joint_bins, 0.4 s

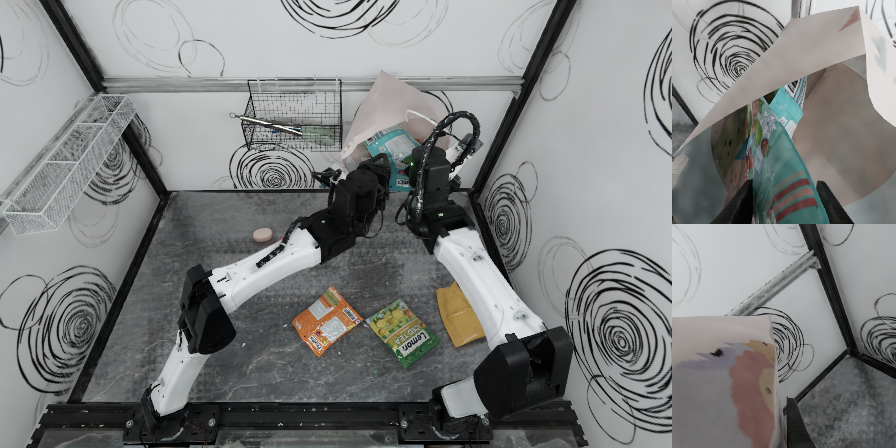R joints 15 83 81 -9 38 37, 448 -292 405, 90 -40 -15, -42 -76 -49, 4. L joints -56 128 126 1 -34 -94, 444 -167 388, 93 -36 -2, 5 5 100, 42. Camera -128 -61 879, 64 0 -77, -1 -100 0

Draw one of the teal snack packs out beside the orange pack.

127 128 128 128 127 128 4 124 112 107 127 119 146 111
